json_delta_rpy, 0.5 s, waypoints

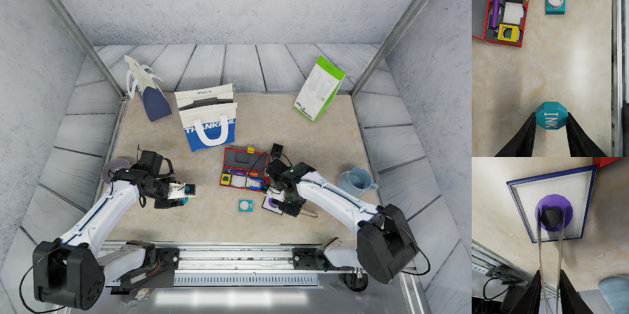R 167 -206 61, -13 -20 -97, 87 -49 -1, 25. L 198 202 79, 0 -43 -90, -100 0 -1, 40. Camera 0 0 850, 43 0 -90, 0 -100 0

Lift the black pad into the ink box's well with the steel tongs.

{"right": {"position": {"x": 0.5, "y": 0.6, "z": 24.8}, "rotation": {"roll": 0.1, "pitch": -0.2, "yaw": 0.0}, "grip": 0.21}, "left": {"position": {"x": 0.0, "y": 0.0, "z": -0.1}, "grip": 0.00}}
